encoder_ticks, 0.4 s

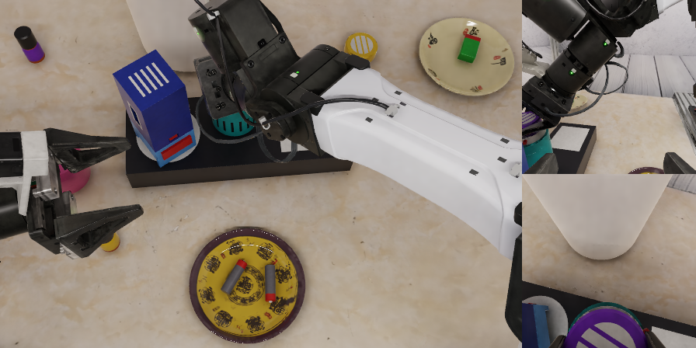R joints 44 111 88 -25 17 17, 410 21 170, 67 24 -70, 35 -94 0, 52. L joints -5 80 13 83 70 -15, 235 128 226, 25 -96 9, -97 -25 1, 71. Camera 3 -2 745, 41 -2 -91, -1 -100 2
2550,3310,3048,1769,2237,2239,52,1996,2958,2193,2987,2845,1873,71

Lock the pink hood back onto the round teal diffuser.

2549,3313,3043,1767,2232,2239,70,1996,2958,2193,2987,2845,1873,72
